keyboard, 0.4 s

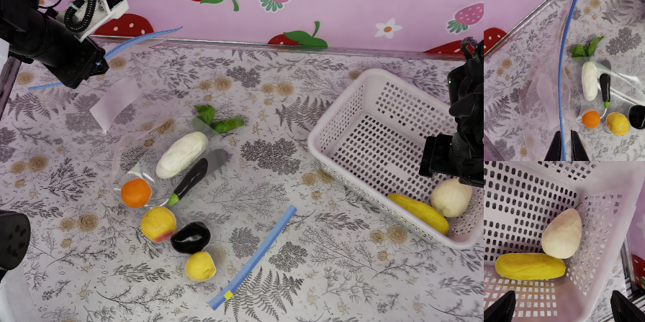R 388 677 338, 32 95 8, 89 -27 -36, 85. L -205 528 447, 31 87 39, 72 5 -69, 8. Camera 839, 2 88 48, 100 -2 0

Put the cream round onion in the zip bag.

R> d9 f1 w3 L> x8
